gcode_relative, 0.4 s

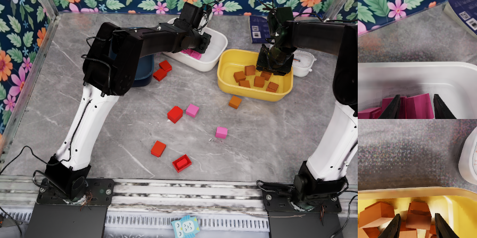R 421 -270 44, 32 -9 -94, -27 -96 0, 46. L 555 -46 45, 64 -41 -65, -53 -85 1, 46. Camera -133 20 693, 48 2 -88, 3 -100 0

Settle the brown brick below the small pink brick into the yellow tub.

T1 G91 G1 X-12.2 Y8.4 Z44.9 A0.2 B0.5 C-1.0 S46.8
T2 G91 G1 X-4.9 Y7.9 Z32.8 A0.9 B1.8 C1.0 S86.7
